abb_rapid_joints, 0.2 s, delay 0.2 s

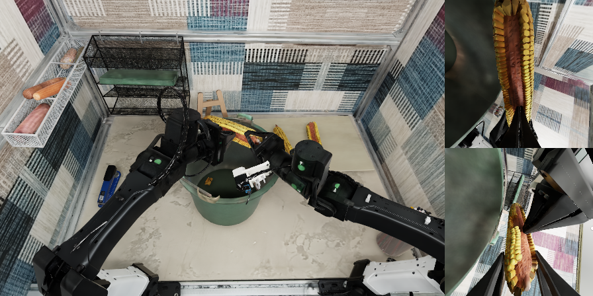R joints 52 72 60 6 15 -105, 302 3 346, 79 60 -12, -6 28 96, 47. L joints -32 71 73 -23 14 -97, 319 58 350, 64 -68 -36, 40 -10 91, 0. Camera -147 94 885, 62 -2 -79, -2 -100 1
T_ROB_R: MoveAbsJ [52.3,72.1,59.7,6.3,14.9,-104.7], vmax, fine, tool0;
T_ROB_R: g_MoveTo 47.4;
T_ROB_L: MoveAbsJ [-32.3,70.8,73.3,-23.4,13.5,-97.1], vmax, fine, tool0;
T_ROB_L: g_MoveTo 0.0;

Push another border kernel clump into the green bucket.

T_ROB_R: MoveAbsJ [51.8,72.1,59.8,6.9,16.8,-104.4], vmax, fine, tool0;
T_ROB_R: g_MoveTo 3.5;
T_ROB_L: MoveAbsJ [-33.7,70.1,71.1,-18.8,11.6,-98.8], vmax, fine, tool0;
